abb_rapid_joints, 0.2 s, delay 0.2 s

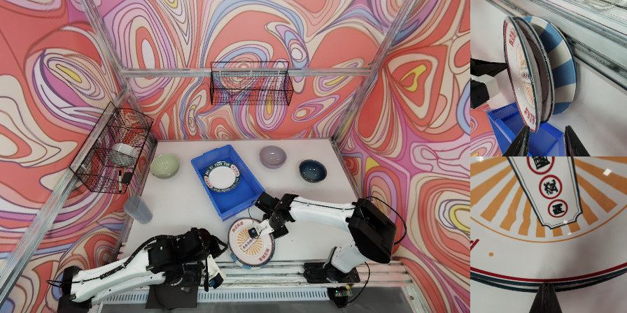R joints 52 91 52 -47 -4 -60, 154 -84 41, -2 10 -99, 93 36 1, 0. L joints -69 26 21 -43 -1 90, 71 119 106, 25 -63 -73, -27 68 -68, 34. Camera -128 66 890, 64 0 -77, -1 -100 -1
T_ROB_R: MoveAbsJ [52.2,91.1,51.6,-47.1,-4.3,-59.5], vmax, fine, tool0;
T_ROB_R: g_MoveTo 0.0;
T_ROB_L: MoveAbsJ [-68.9,25.9,21.5,-42.8,-1.0,90.5], vmax, fine, tool0;
T_ROB_L: g_MoveTo 33.9;

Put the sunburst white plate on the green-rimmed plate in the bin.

T_ROB_R: MoveAbsJ [53.3,93.2,50.1,-44.0,-5.7,-58.5], vmax, fine, tool0;
T_ROB_L: g_MoveTo 34.4;
